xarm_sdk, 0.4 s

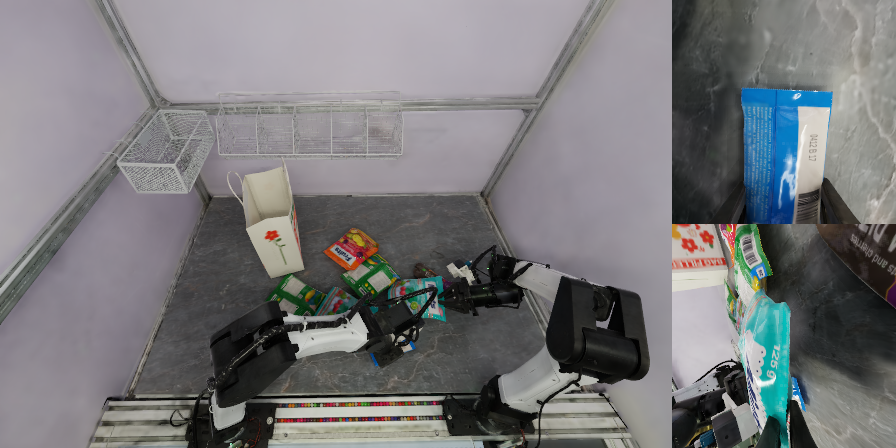R 258 -234 77, 10 84 -53, -13 -51 -85, 8. L 155 -87 16, 8 -35 -93, -93 -37 6, 47. Camera -47 58 792, 64 -1 -77, -2 -100 0
right.set_servo_cartesian([257.6, -233.5, 77.0, -121.8, 3.4, -8.8])
right.set_gripper_position(66)
left.set_servo_cartesian([155.1, -86.9, 15.8, 176.3, -20.9, -67.0])
left.set_gripper_position(413)

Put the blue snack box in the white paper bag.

right.set_servo_cartesian([260.3, -236.2, 88.0, -122.2, 0.6, -7.8])
right.set_gripper_position(0)
left.set_servo_cartesian([152.4, -82.5, 51.3, 176.0, -20.4, -66.7])
left.set_gripper_position(314)
